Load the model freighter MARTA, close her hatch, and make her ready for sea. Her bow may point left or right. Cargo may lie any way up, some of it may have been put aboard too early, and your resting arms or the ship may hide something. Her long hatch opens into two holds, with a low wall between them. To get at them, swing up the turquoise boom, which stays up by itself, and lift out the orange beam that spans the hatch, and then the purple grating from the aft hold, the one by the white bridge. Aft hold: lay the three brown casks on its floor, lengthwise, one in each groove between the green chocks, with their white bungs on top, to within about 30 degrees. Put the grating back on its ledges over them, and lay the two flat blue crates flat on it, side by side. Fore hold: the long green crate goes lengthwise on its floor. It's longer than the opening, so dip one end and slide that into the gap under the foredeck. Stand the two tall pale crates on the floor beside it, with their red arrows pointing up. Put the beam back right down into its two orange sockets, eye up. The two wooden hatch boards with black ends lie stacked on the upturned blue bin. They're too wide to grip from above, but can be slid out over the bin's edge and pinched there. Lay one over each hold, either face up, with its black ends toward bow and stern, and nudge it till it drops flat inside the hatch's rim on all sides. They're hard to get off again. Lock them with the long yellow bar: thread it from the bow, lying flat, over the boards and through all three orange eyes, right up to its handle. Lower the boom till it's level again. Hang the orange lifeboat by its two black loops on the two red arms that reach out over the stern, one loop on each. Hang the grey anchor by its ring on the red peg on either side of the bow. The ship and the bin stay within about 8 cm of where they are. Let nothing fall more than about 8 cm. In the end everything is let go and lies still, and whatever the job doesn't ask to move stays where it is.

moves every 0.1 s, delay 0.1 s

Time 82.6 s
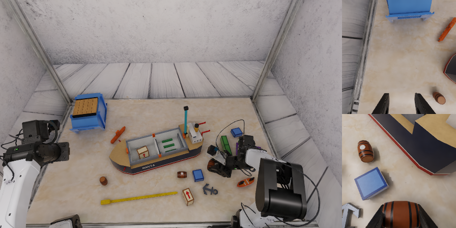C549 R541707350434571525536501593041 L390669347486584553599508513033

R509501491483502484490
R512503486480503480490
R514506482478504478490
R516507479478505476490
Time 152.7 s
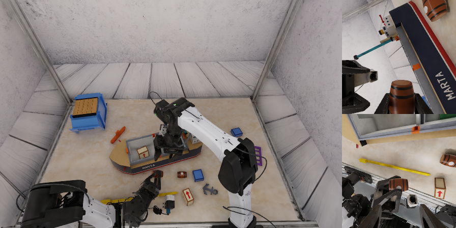C549 R489673338469591472593535510055 L483686332538511592460591506029

R497502493496499500500 L504497497501503495490
R497502493496499500500 L503497497501502496490
R498502494497500499500 L503497497500502496490
R500501496 L504497498500502497490
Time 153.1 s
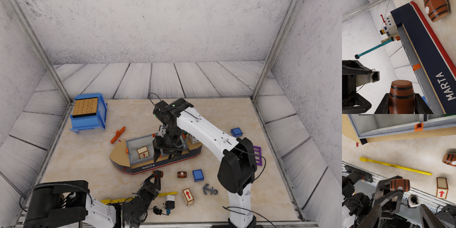C549 R487673337469590470593536510055 L483686332539509591462592507029

R501499497 L502499499
R502499499
hold
hold
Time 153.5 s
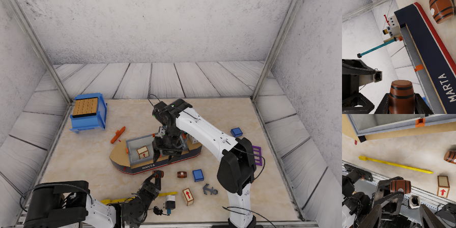C549 R488673336469590469593535509055 L484685332540508591464593508029

hold
hold
hold
R495508501502500501500
R490516501503501502500
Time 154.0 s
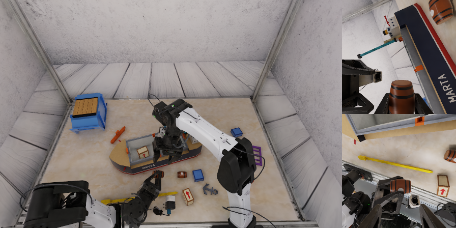C549 R488673336469590468593535509055 L484685332540508591464593508029

R488522498503501502500
R488519498503500502500
R489511500505500503500
R491507501505500504500
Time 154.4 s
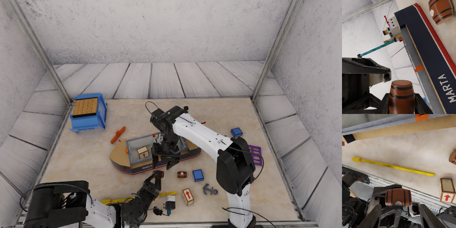C549 R486681334471590467594533508055 L484685332540508591464593508029

R493506499504500503500
R494503499504500503500
R495501499504500503500
R496499499504500503500
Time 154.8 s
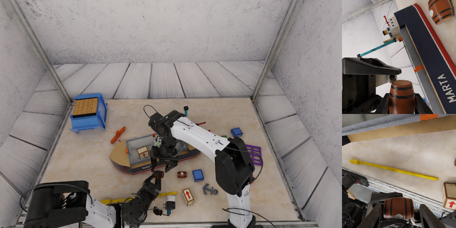C549 R484685333471590467594533508055 L484686332540508591464593507029

R497499498503499503500
R496498498504499503500
R497497499504499503500
R497495499504499503500
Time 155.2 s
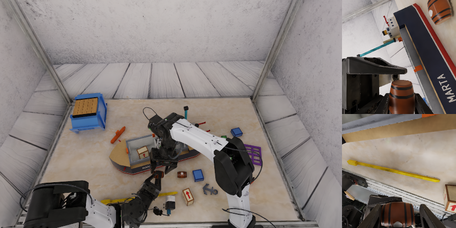C549 R484688332472590466594533508055 L484686332540509591464593507029

R498493501504500503500
R498492501504500503500
R498492500503500503476
R499492500503499503476
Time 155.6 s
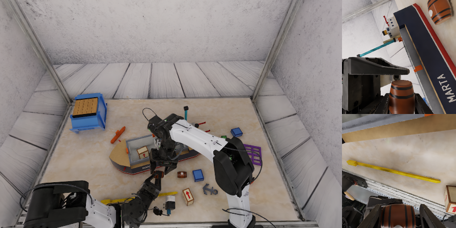C549 R484688332471590467594533508045 L484686332541509591464593508029

R499493500503499502486
R500493501503500502491
R500494501503500501491
R499494501502499501491
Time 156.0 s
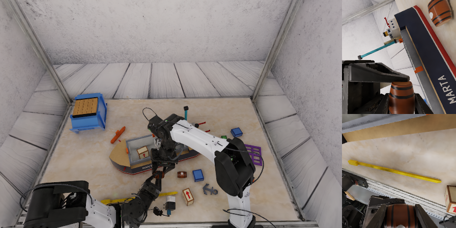C549 R484687332471590468594533508041 L485685331542508590464593508029

R499495501
R499496501 L499501501
R499496501 L499501501
R499496501 L499501501
R499496501
R499496501
R499496501 L499502500
